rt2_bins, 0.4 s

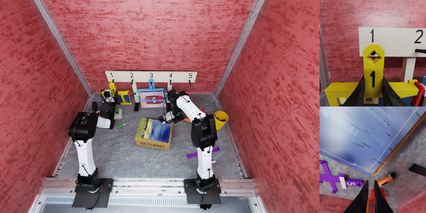R 370 -169 116, 0 -1 -100, 94 35 0, 10. L 554 267 215, 96 -1 28, -1 -100 1, 34. Camera -125 -63 881, 63 0 -77, 1 -100 0

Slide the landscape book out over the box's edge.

0 128 128 128 128 128 128 228 128 128 128 128 128 128 255
